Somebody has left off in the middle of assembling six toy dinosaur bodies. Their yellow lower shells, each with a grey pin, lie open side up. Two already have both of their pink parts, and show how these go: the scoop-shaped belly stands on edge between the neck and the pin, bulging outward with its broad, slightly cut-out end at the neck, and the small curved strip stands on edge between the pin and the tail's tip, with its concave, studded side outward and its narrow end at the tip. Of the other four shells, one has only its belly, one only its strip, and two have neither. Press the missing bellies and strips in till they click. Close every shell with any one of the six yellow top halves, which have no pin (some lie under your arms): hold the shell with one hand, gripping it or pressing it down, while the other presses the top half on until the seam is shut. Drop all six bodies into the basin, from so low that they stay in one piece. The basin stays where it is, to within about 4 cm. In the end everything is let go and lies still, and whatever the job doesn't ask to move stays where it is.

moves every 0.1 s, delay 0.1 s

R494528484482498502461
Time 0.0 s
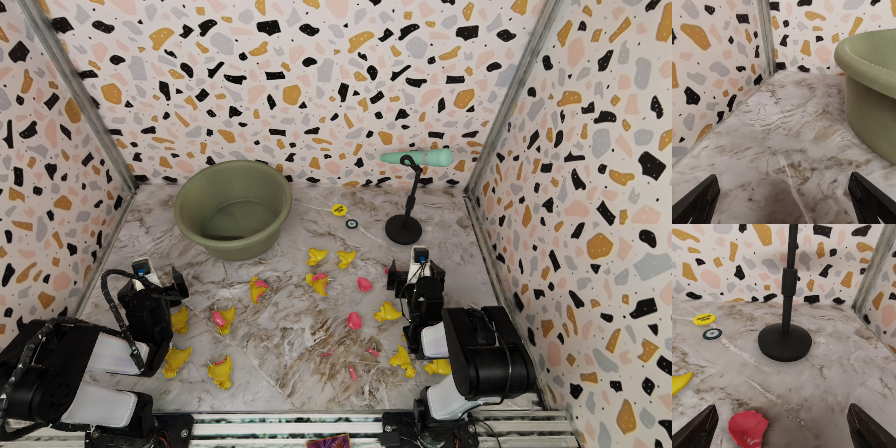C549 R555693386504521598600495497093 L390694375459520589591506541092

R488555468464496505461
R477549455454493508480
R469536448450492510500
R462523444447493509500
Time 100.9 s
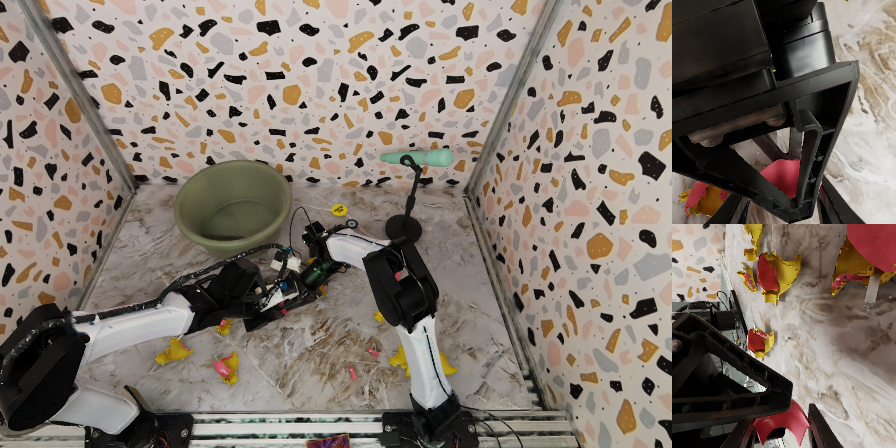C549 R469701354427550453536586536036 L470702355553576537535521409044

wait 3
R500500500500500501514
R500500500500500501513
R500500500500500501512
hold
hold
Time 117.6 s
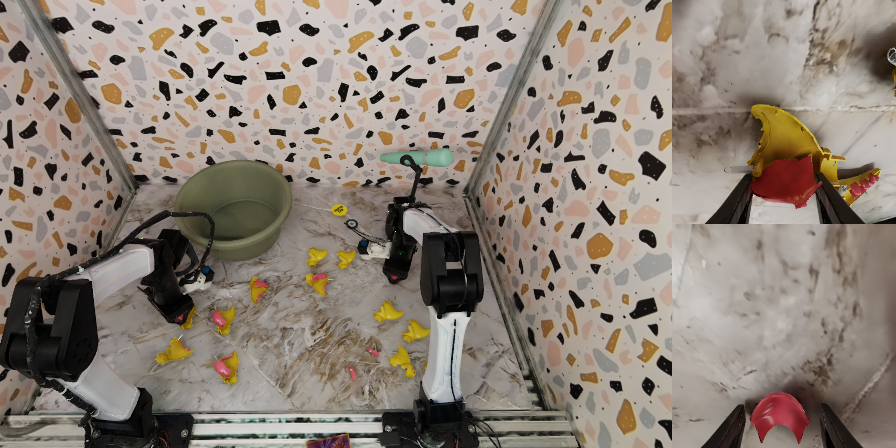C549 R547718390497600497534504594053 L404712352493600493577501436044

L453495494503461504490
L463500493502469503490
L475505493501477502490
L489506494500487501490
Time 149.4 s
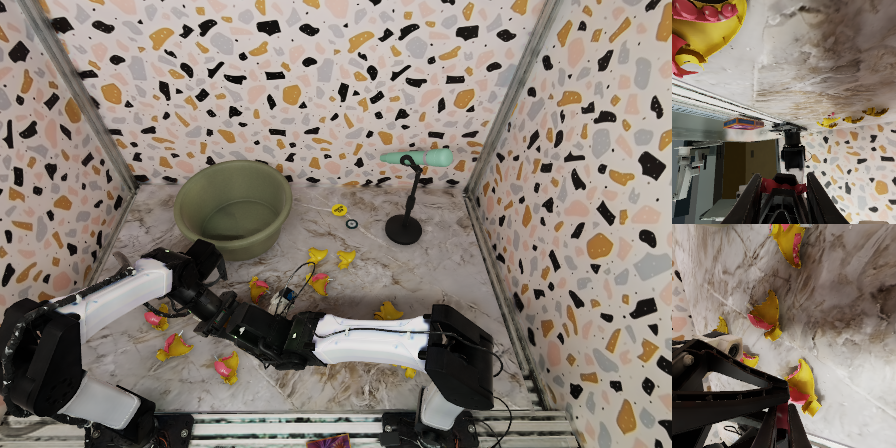C549 R455690333448575542573564476008 L457691332567568470546493589031

L500499500500500500470
L500500500500500500470
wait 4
R500500500500500499514
R500500500500500499509
R500500500500500500506
hold
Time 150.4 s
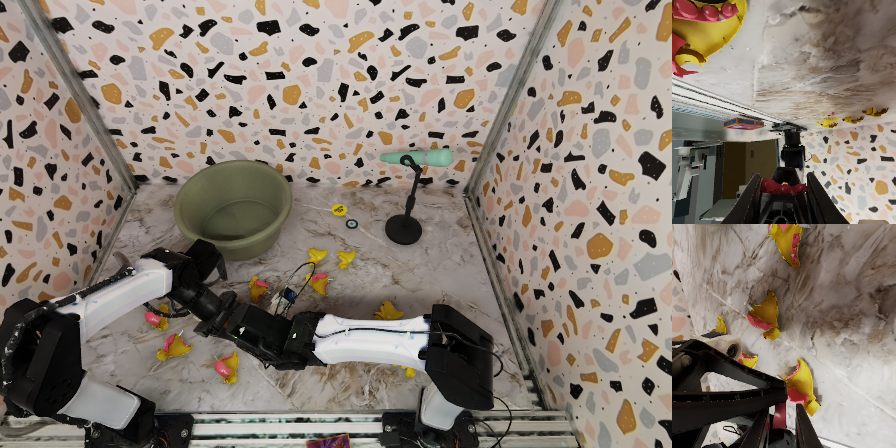C549 R456691333449575542573564476017 L457691332567568470546493589031

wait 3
R503498499500500499500
R507497497500500497500
R512493495501498496500 L498501499500501501490
R515488493502496495500 L497503499
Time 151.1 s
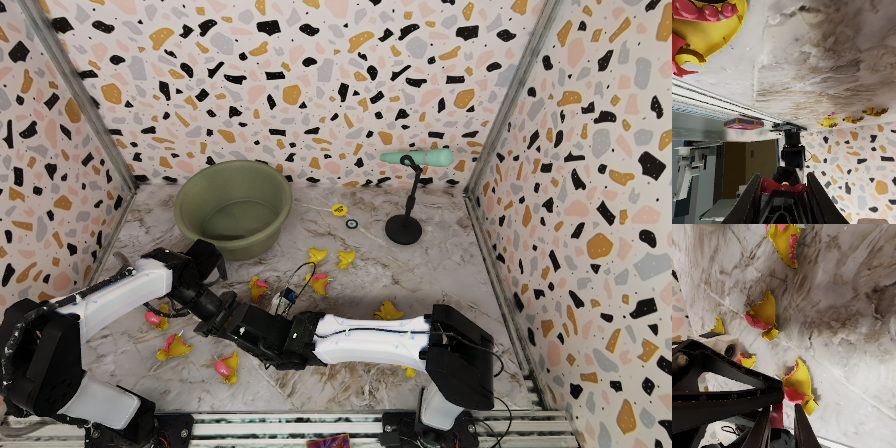C549 R456691333449575542574563476016 L457691332567568470546493589031

R525492506504494490500 L489507500501502504490
R532499521505493486500 L483511501502503507490
R542511542505493480533 L465515509504502514490
R551519560505494476533 L451517517505501520490
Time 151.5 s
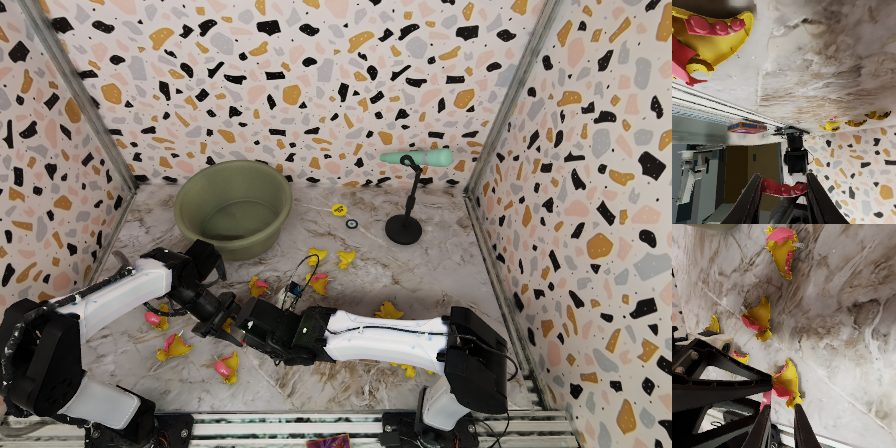C549 R463688335453578542580558482024 L454692332564571471547493588031

R555523566503493473518 L434517527505501526490
R553527565500491472500 L425516533506501529490
R551530563496489473500 L418517535504503532490
R552530562493488474500 L415517532501504533490
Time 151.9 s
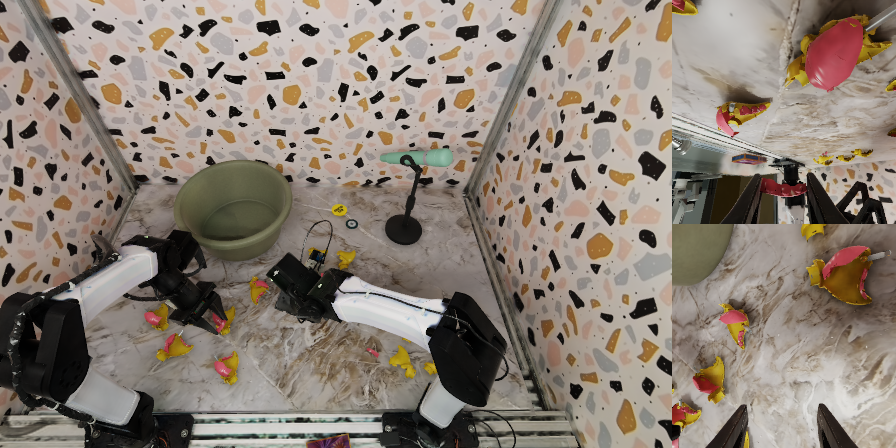C549 R479693355470584545590541483049 L439696341551583478544497590031

R553529561490488476500 L415517530497506534490
R552529560488488478500 L414516529495507533490
R549528559487489481500 L416515529492507531490
R547528558486491484500 L418515530491507529490
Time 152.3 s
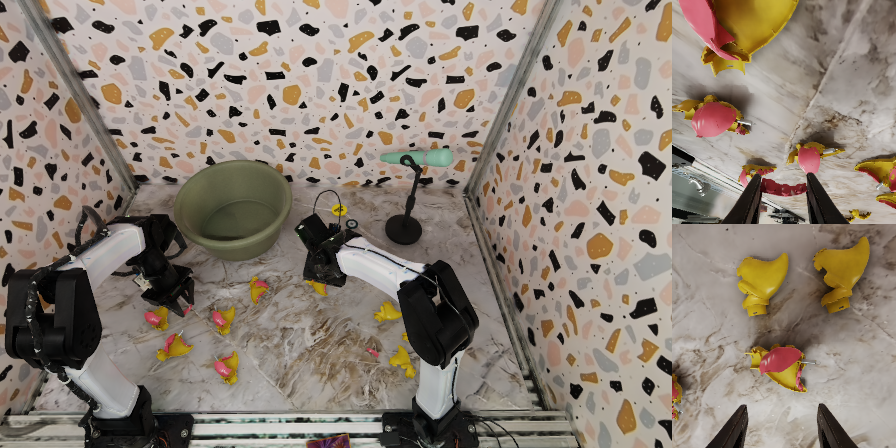C549 R497701382490592537598516486049 L412702355520596480542510590031

R537523545488493489500 L431515525491506524490
R528519533490495492500 L443515519492505519490
R515513511492496495500 L463511506492504513490
R506510500494497497500 L476508499493503508490
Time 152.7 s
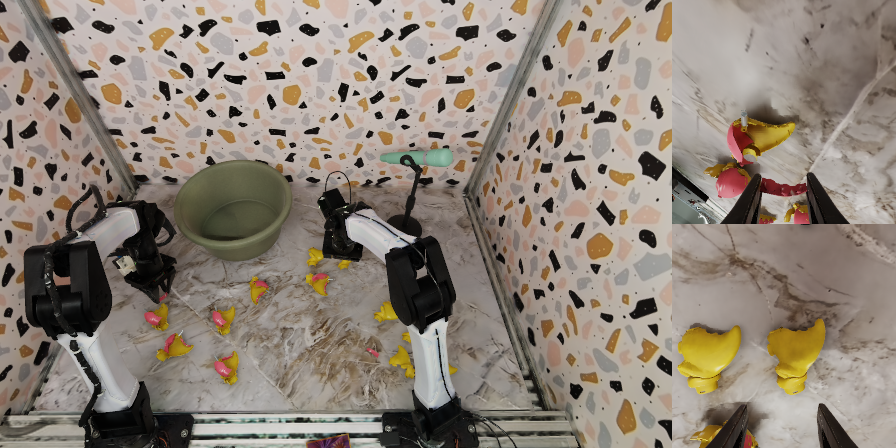C549 R509706400498595530599505489049 L393707365500597475541523589031

R503509493494498498500 L486504495494503505490
R502509493495499498500 L489502495495502504490
R501509494495499499500 L490503496495502503490
R501508495496500499500 L491503496496502503490
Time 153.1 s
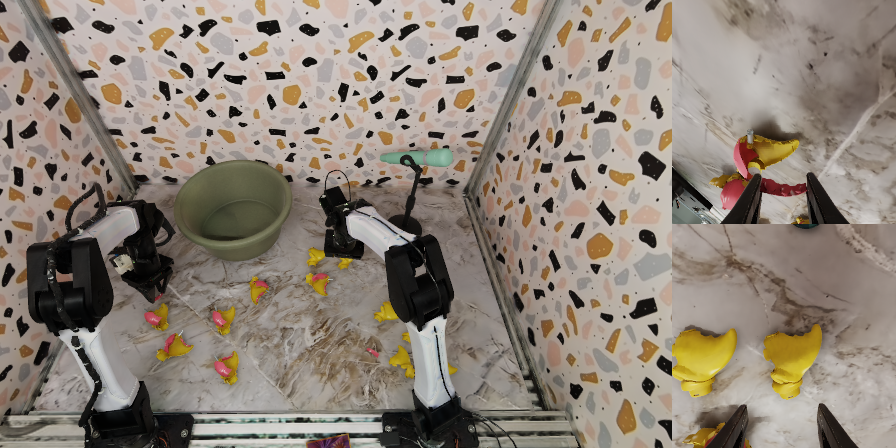C549 R510706400499596529600504491049 L391707365496596474541526588031

R501508496496500499500 L491503496496502502490
R500506497 L491503496496501502490
R500504499 L493502497496501502490
L496501498497501502490
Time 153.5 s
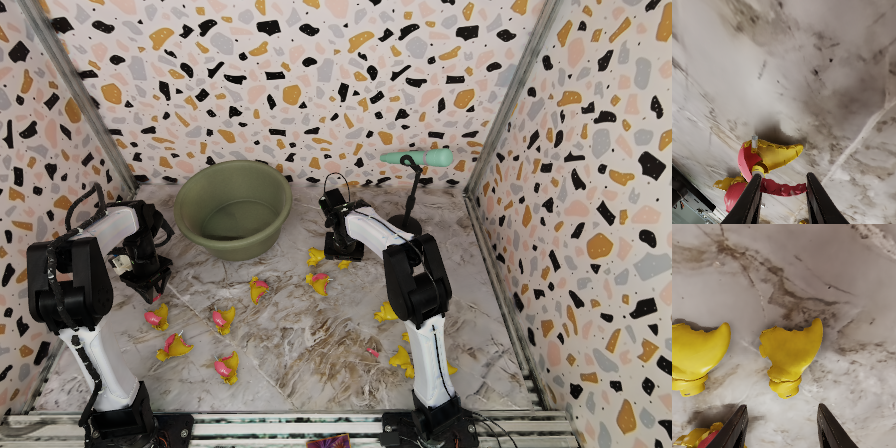C549 R510709398500597525600502492049 L389708364495596472541528587031

hold
hold
hold
hold
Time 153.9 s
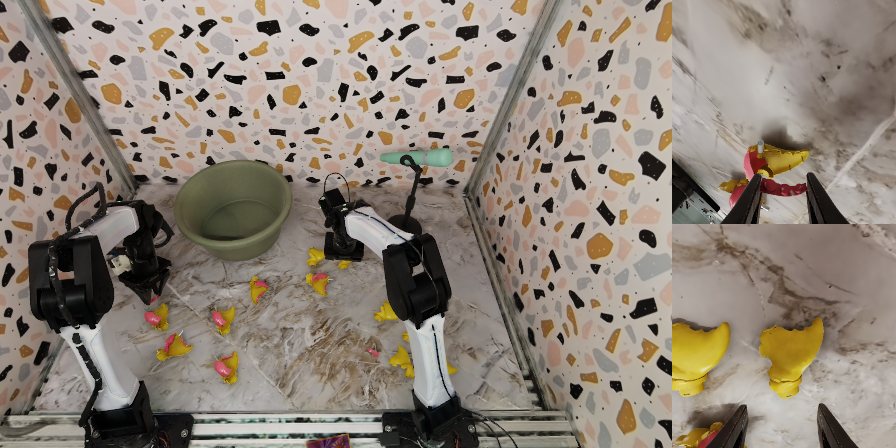C549 R510709398500597525600502492049 L388708364493595470541530586031

hold
R500503502501500500500 L500501503501505501490
R499507504502500501500 L499501504502510502490
R500515503 L502501504503515504490
R501523502501500500500 L506502503504519504490
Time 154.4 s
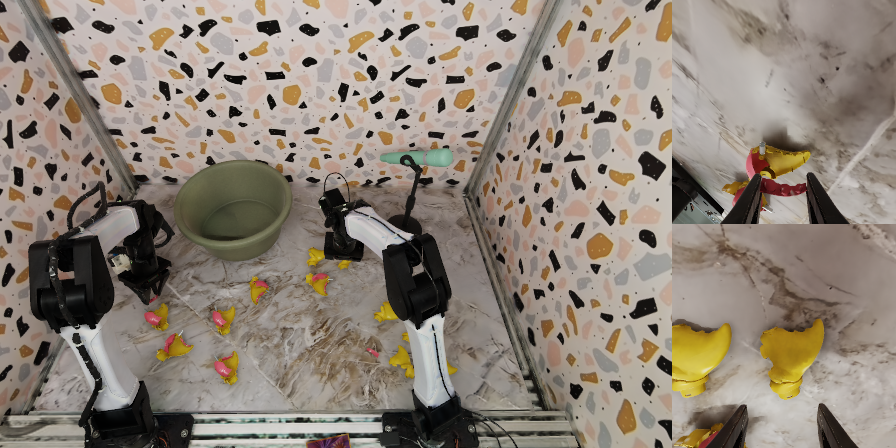C549 R510709399499597526600503492049 L388708364491595470545531584031

R503527498499500499500 L509502501504519504490
R503525498 L508500500504517504490
R503518499499500499500 L503499502505512503490
R502512499 L500501501505507502490
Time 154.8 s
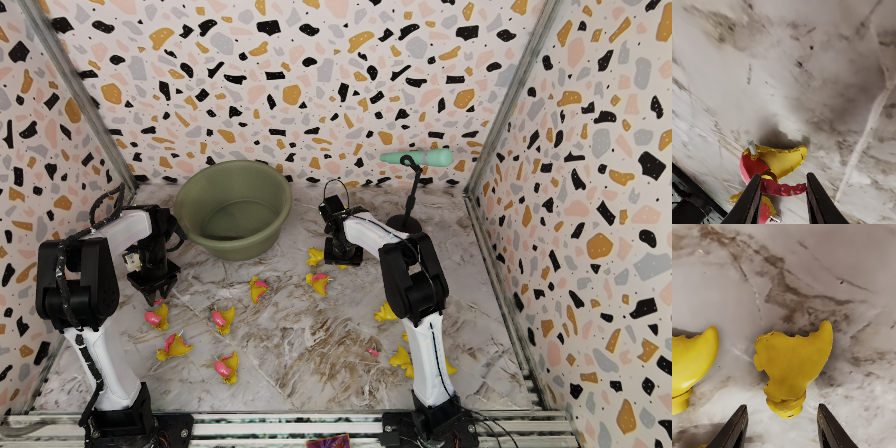C549 R510715398500597525600502492049 L391710363483594471558533574031

R502508500 L497503499503503501490
R502506500 L497504499
R503506499 L497503500502501501490
R503506499 L497504499
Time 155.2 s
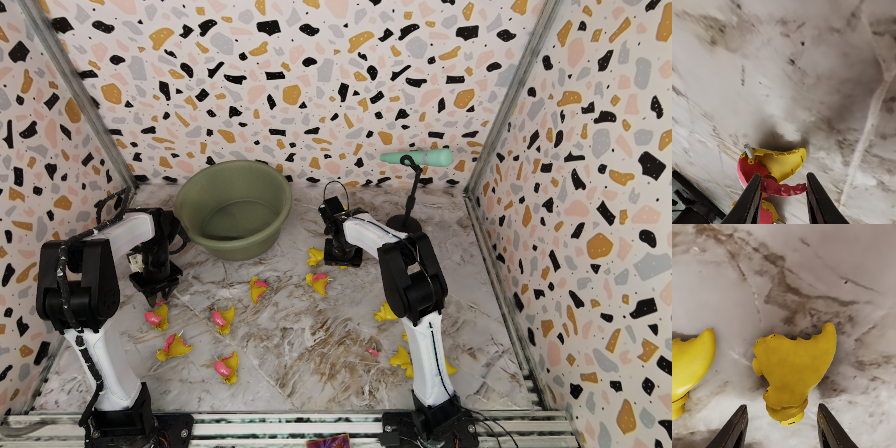C549 R510716399500597525600502492049 L391711363481594472562534571031

R503506498 L497503499
R503506498 L498503499
R503504499 L498502500
R502501501 L498501500
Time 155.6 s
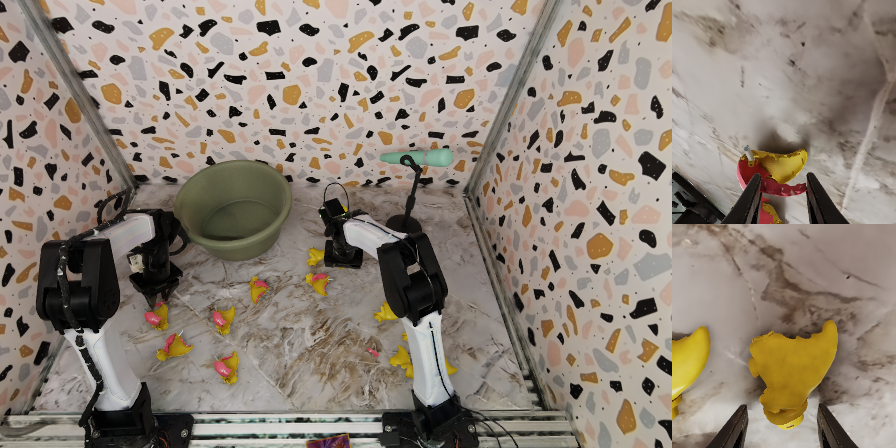C549 R510717398500597524600502492049 L391712363480594472562534571031

L498501500
L498501500
hold
L498499501
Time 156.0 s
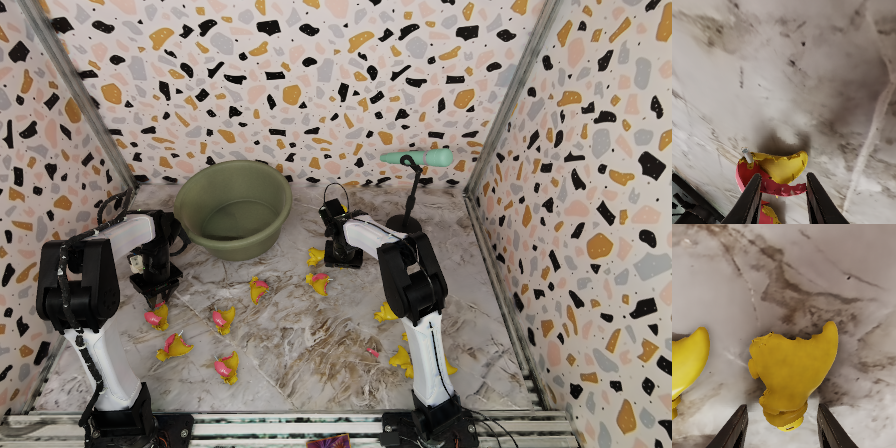C549 R510717398500597525600502492049 L391712362480594472562534571031

L499498501
L499497501
L500497500
hold
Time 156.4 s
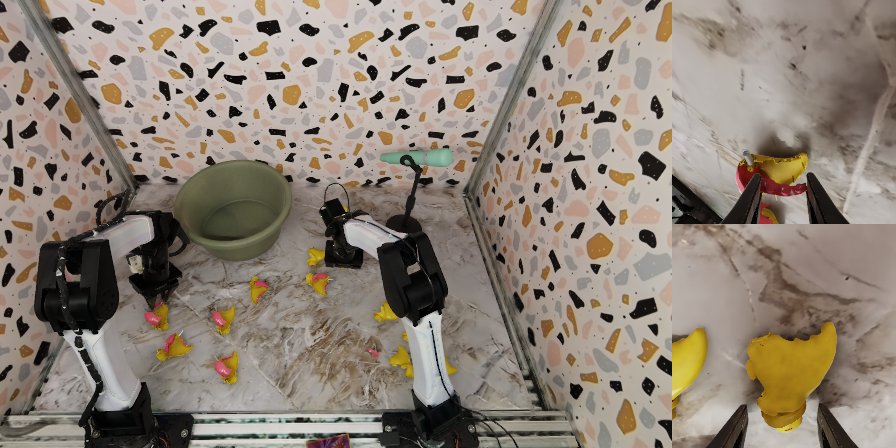C549 R510717398500597525600502492049 L390712363480594474562533572031

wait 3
L499501499
L498502499
L497505499498499500490
L497506500
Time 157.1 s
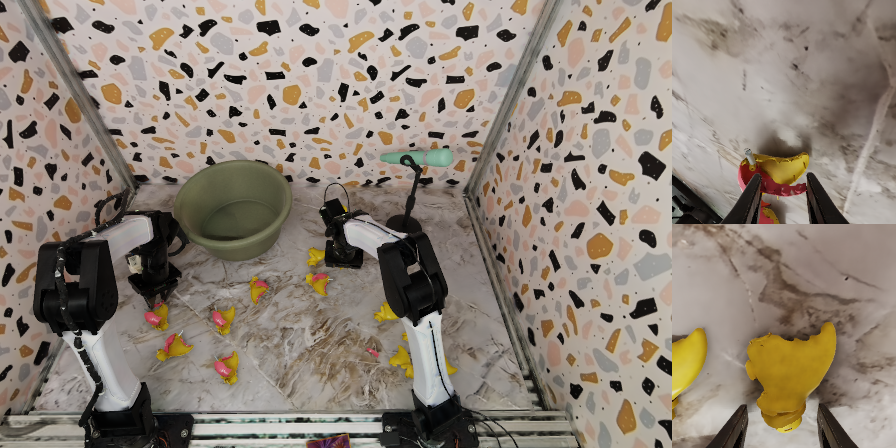C549 R510717398500597525600502492049 L390712362480594474561533572031

L496509500497500501490
L496512501497500501490
L496515500496500501490
L495518500495499501490
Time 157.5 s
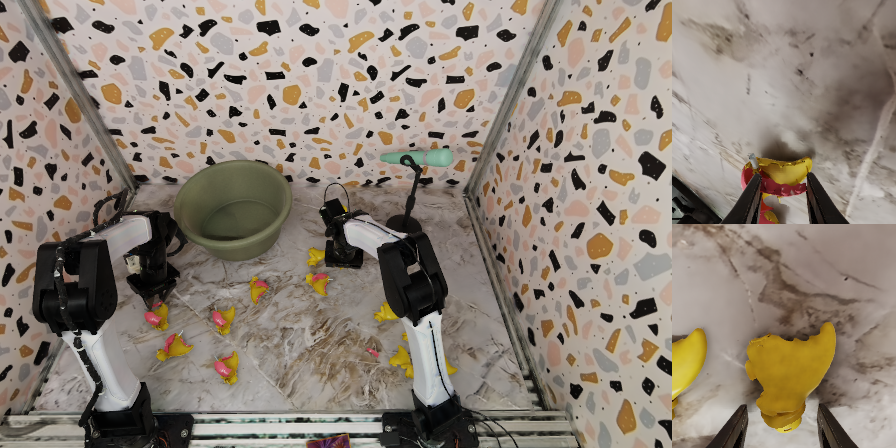C549 R510717398500597525600502492049 L389712363480594474561533572031

L497519498494499500490
L498519496494499500490
L499516496495500500490
L500514496495500500490
